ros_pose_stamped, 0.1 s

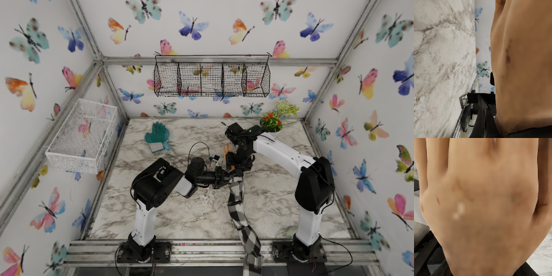R 302 -62 133, 0 17 -99, 1 -99 -17, 59. L 267 -56 111, 1 -99 -12, 1 -12 99, 0. Camera -122 70 881, 63 -1 -78, -1 -100 1
right_pose: {position: {x: 0.3021, y: -0.0617, z: 0.1335}, orientation: {x: -0.997, y: -0.006, z: 0.001, w: 0.083}}
right_gripper: {position: 0.0589}
left_pose: {position: {x: 0.2673, y: -0.0564, z: 0.1113}, orientation: {x: 0.749, y: 0.009, z: 0.001, w: 0.663}}
left_gripper: {position: 0.0000}

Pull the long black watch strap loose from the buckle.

right_pose: {position: {x: 0.3019, y: -0.0618, z: 0.1335}, orientation: {x: -0.996, y: -0.006, z: 0.001, w: 0.084}}
right_gripper: {position: 0.0208}
left_pose: {position: {x: 0.2665, y: -0.0405, z: 0.1014}, orientation: {x: 0.765, y: 0.011, z: -0.003, w: 0.644}}
